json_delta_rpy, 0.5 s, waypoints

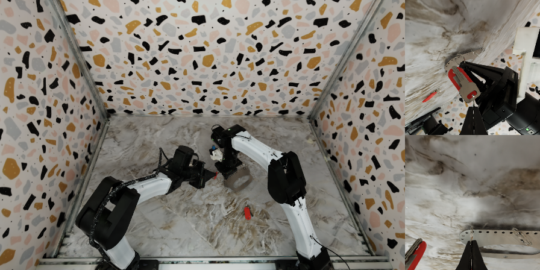R 348 -53 39, -17 2 -99, 56 -82 -11, 2. L 323 10 105, 30 -79 -54, 73 -17 66, 2. Camera -115 75 875, 64 -2 -77, -1 -100 2

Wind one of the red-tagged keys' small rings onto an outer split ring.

{"right": {"position": {"x": 1.8, "y": 0.9, "z": -3.8}, "rotation": {"roll": 0.3, "pitch": -0.5, "yaw": -0.2}, "grip": 0.00}, "left": {"position": {"x": -9.7, "y": 9.6, "z": -16.9}, "rotation": {"roll": 0.2, "pitch": -0.3, "yaw": -0.6}, "grip": 0.00}}
